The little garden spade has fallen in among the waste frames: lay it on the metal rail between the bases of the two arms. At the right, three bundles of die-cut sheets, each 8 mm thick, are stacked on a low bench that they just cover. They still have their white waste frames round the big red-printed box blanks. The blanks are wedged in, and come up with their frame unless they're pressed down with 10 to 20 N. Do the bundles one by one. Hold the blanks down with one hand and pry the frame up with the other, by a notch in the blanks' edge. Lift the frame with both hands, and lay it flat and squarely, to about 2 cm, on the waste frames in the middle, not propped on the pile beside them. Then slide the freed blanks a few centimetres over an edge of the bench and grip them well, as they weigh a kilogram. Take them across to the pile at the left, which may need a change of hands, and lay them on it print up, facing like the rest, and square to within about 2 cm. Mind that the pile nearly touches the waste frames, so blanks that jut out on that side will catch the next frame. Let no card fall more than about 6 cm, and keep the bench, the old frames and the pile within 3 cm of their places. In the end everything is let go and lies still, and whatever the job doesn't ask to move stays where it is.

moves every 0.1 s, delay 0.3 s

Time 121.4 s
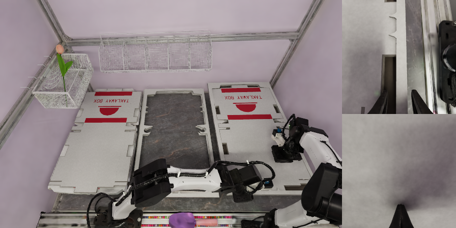C552 R617705333499600505600501499000 L577706300559581501500501400036

R494524485490499504500
R494524485490499504500
R494524485490499504500
R494524485490499504500 L499500500500500500465
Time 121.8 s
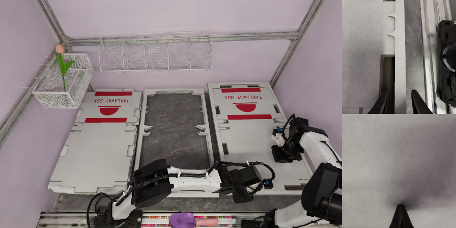C552 R617705333499600505600501499000 L577706299559581501500501400036

R494524485490499504500 L499500500500500500465
R494524485490499504500 L499500500500500500486
R494524485490499504500 L500500501501499500489
R494524485490499504500 L499500501501499500489
R494524485490499504500 L499500501501499500489
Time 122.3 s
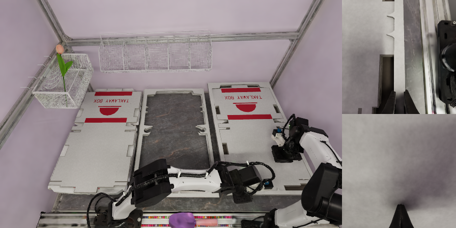C552 R617705333499600505600501499000 L577706299559581500500500400013

R494524485490499504500 L500497501
R494524485490499504500 L501494501501500499490
R494524485490499504500 L503488502501500497490
R494524485490499504500 L505481502501500495490
R494524485490499504500 L508474503502499493490
R494524485490499504500 L510466503502499491490
R494524485490499504500 L512459503502500489490
R494524485490499504500 L514452504503500487490
R494524485490499504500 L517444505503500485490
R494524485490499504500 L519437505503500483490
R494524485490499504500 L521431505503500482490
R494524485490499504500 L521431505503500482490
R494524485490499504500 L520432505503499482490
R494524485490499504500 L522425506503499480490
R494524485490499504500 L522426506503500480490
R494524485490499504500 L522426506503500480490
R494524485490499504500 L522426506503500480490
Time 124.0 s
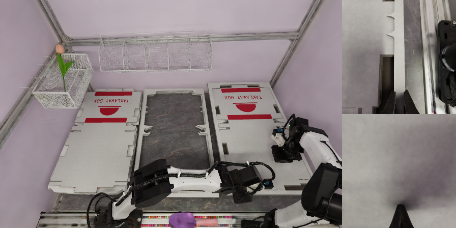C552 R617705333499600505600501499000 L577706299559581500500500400013

R494524485490499504500 L522426506503499480490
R494524485490499504500 L522426506503500480490
R494524485490499504500 L522428506503500480490
R494524485490499504500 L521430506504500480490
R494524485490499504500 L520435505503500481490
R494524485490499504500 L518446504503500484490
R494524485490499504500 L507487501503501496490
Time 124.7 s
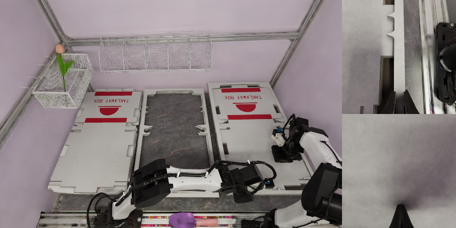C552 R617705333499600505600501499000 L577703299559581499500499400013

R494524485490499504500 L494536500503503511490
R494524485490499504500 L484571500501503523490
R494524485490499504500 L482578499501503524490
R494524485490499504500 L484576500501503523490
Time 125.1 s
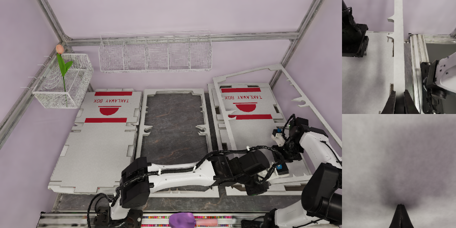C552 R617705333499600505600501499000 L585672300580560500502497400013

R494524485490499504500 L486573501502502521490
R494524485490499504500 L488571502503502520490
R494524485490499504500 L488571503503502520490
R494524485490499504500 L486574503502502521490
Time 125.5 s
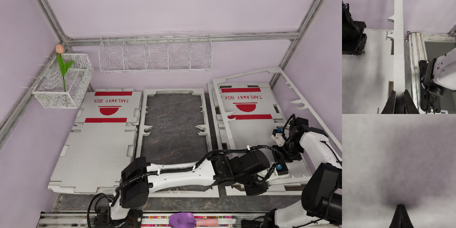C552 R617705333499600505600501499000 L583673299578563498502495400013

R494524485490499504500 L487570502502502520490
R494524485490499504500 L486562501501502519490
R494524485490499504500 L486552500500502516490
R494524485490499504500 L487546501500501515490
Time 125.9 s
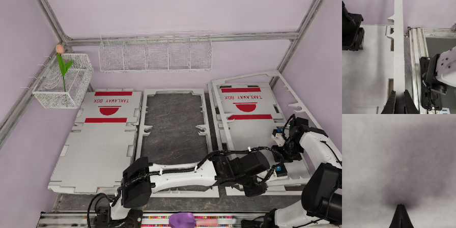C552 R617705333499600505600501499000 L583678299574567498501495400013

R494524485490499504500 L488546500499501515490
R494524485490499504500 L488546500499501515490
R494524485490499504500 L489545500498500514490
R494524485490499504500 L489544500497500514490
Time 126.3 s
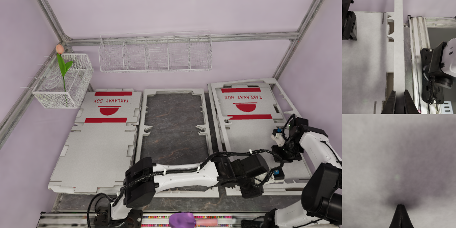C552 R617705333499600505600501499000 L581682298570572497500495400013

R494524485490499504500 L490542500497500513490
R494524485490499504500 L491541500497499512490
R494524485490499504500 L492540500497499512490
R494524485490499504500 L492539500497499511490
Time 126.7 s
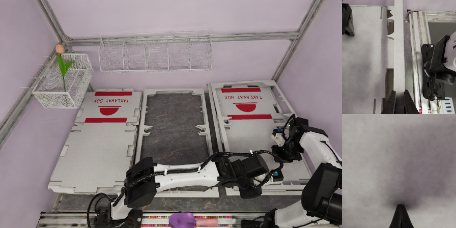C552 R617705333499600505600501499000 L579685298567574496499496400013

R494524485490499504500 L492539500497499511490
R494524485490499504500 L492539500497499511490
R494524485490499504500 L492536500497499510490
R494524485490499504500 L492528499496498509490
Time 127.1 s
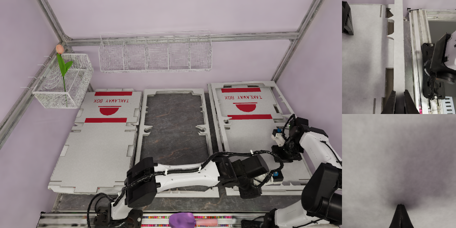C552 R617705333499600505600501499000 L579685298566575496499496400013

R494524485490499504500 L491518498496498506490
R494524485490499504500 L491513498496498505490
R494524485490499504500 L492512498496498505490
R494524485490499504500 L492512498496498505490
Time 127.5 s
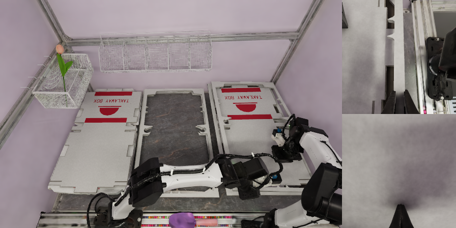C552 R617705333499600505600501499000 L579691299562578497498498400013

R494524485490499504500 L492511498496498505490
R494524485490499504500 L492510498496499505490
R494524485490499504500 L493508498497499504490
R494524485490499504500 L495504498498498503490
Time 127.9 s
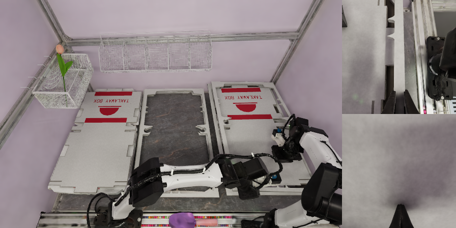C552 R617705333499600505600501499000 L579692299562579497498497400013

R494524485490499504500 L497502498
R494524485490499504500 L497501498
R494524485490499504500 L498500499
R494524485490499504500
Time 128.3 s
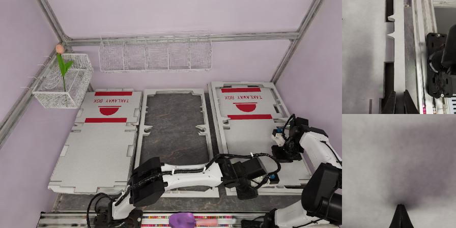C552 R617705333499600505600501499000 L578694299560580495498495400013

R494524485490499504500
R494524485490499504500
R494524485490499504500
R494524485490499504500
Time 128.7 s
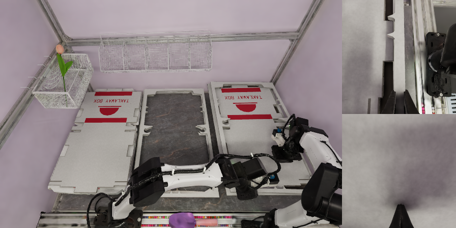C552 R617705333499600505600501499000 L578694298559580494499494400013

R494524485490499504500
R494524485490499504500
R494524485490499504500
R494524485490499504500
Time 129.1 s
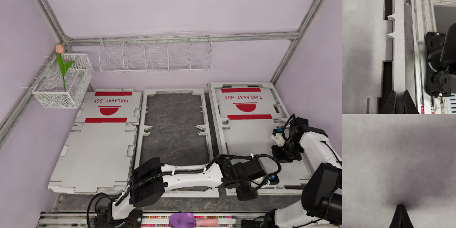C552 R617705333499600505600501499000 L578695298559581494499494400013

R495516488491499504514
R496509490493499503512 L500498501
R498491498496499502520 L500498501
R498474504500499502511 L501498501
R509465517503499502515 L500498501
R517465527506499501509 L500499501
R523480529504498502514
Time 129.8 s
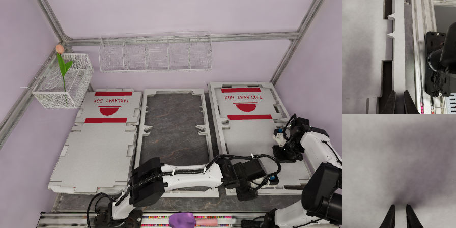C552 R619704333501600504600499498019 L577695298559581494499494400013

R526497527500498503510
R526507525498497504505
R526508527499497504509
R527505529501497503509
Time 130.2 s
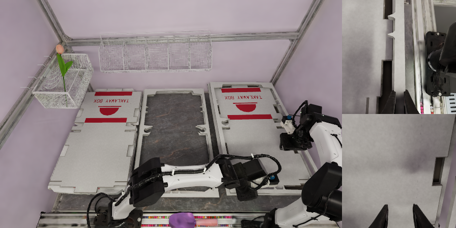C552 R625691343504599514600497498037 L577695298559581494499493400013

R527504531501497503506
R517505520500497503500
R517507520500497504506
R518508519499497504506
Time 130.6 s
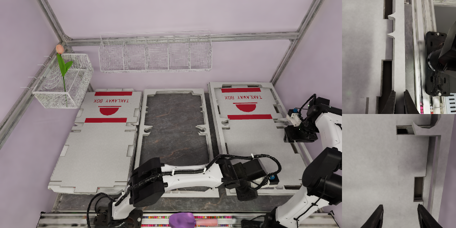C552 R634692351503599515600497497048 L577695298559581494500493400013

R523508525500498504500
R517510518500498503500
R510514512498497504500
R507515509498497504500
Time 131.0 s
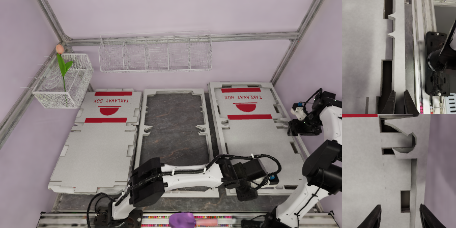C552 R643691361503598519600497498055 L577695298558581494500493400013

R509515512499498504500
R507516508499498504500
R504517504499498504500 L501499501
R501518502498498503500 L501498501
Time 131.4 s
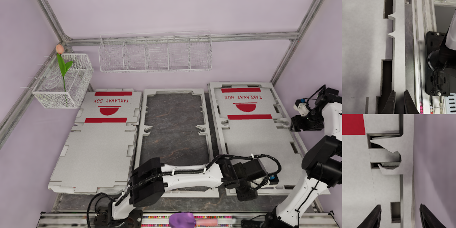C552 R647692365503598520600497498055 L577695298558581494500493400013

R500519502499498503500 L501498501
R499522501498498503500 L501498501
R499522501498498503500 L501498501
R499522501498498503500 L501498501
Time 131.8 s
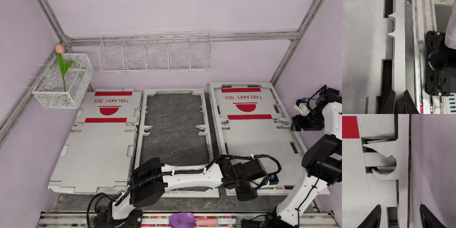C552 R649693367503598520600498499055 L577695298558581494500493400013

R499522501498498503500 L501498501
R498521500498498503500 L501498501
R498518500498499503500 L501498501
R498516501498499503500 L501498501
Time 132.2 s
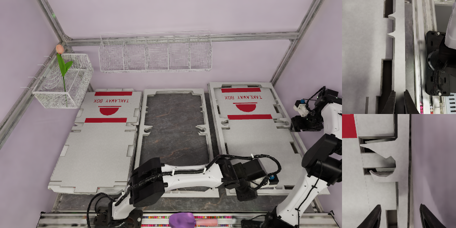C552 R650696367503598520600498499055 L577695298558581494500493400013

R498514501498499503500 L501498501
R498514500498499503500 L501498501
R498514500498499503500 L501498501
R498513500498499503500 L501498501
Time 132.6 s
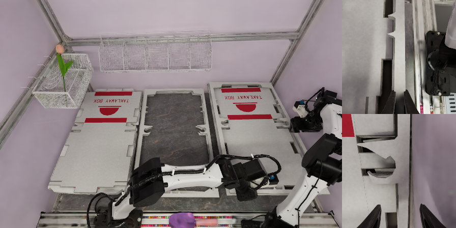C552 R650697367502598520600498499055 L577695298558581494500493400013

R498511499498499503500 L501498500
R499506499 L501498500
L501498501
L501498500
L501498500
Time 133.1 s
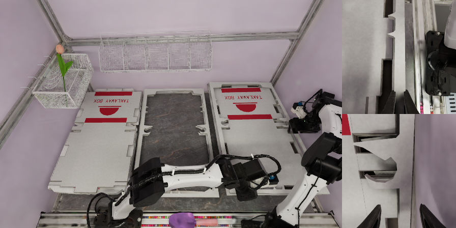C552 R649700367500598519600500499055 L577695298558581495500493400013

L501498500
hold
hold
L501499500
hold
hold
hold
hold
hold
L501498500
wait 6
R500500500501500500460
R500500500501500500460
R500500500500500500463
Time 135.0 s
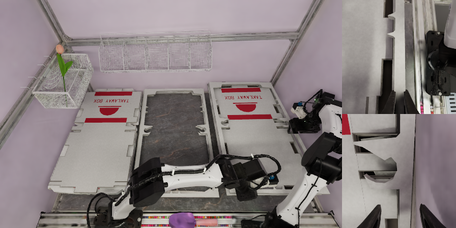C552 R649700367499598519600501500055 L577695298558581495500493400013

R496501499499499501484
R495501499499499501488
R496501498499499501488
R497501498499500501488
